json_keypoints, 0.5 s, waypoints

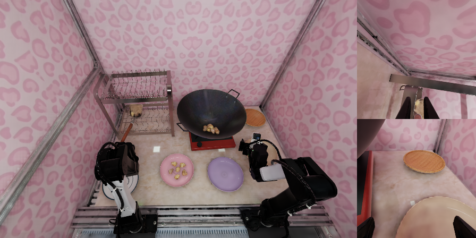R 373 -348 94, 90 -30 -30, -29 -95 9, 94. L 404 468 86, 69 70 -19, 11 16 98, 18. Camera -96 80 871, 66 0 -75, -3 -100 -3
{"right": {"points": [264.7, -312.0, 130.0, 389.7, -293.9, 88.8, 356.8, -402.5, 99.0]}, "left": {"points": [321.4, 384.1, 108.3, 406.5, 470.7, 104.2, 402.3, 464.6, 66.8]}}

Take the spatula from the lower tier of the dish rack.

{"left": {"points": [322.1, 383.9, 108.3, 408.3, 466.9, 94.4, 405.9, 463.7, 74.8]}}
